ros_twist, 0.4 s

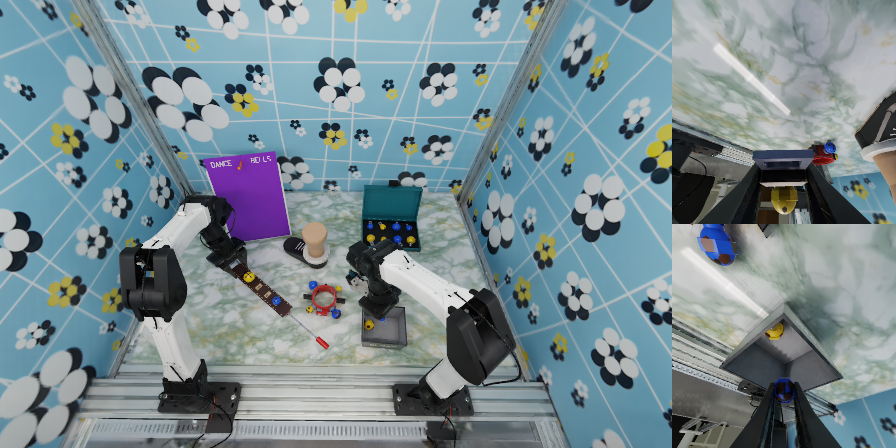R 191 -175 109, -14 -12 -98, 70 -71 -1, 20. L 322 247 115, -23 -28 -93, 79 -62 -1, 40. Camera -110 -53 880, 63 1 -78, 1 -100 0

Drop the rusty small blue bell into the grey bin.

right_twist: {linear: {x: 0.000, y: 0.000, z: 0.000}, angular: {x: 0.01, y: -0.01, z: 0.01}}
right_gripper: {position: 0.000}
left_twist: {linear: {x: 0.000, y: 0.000, z: 0.000}, angular: {x: 0.00, y: 0.00, z: 0.00}}
left_gripper: {position: 0.000}
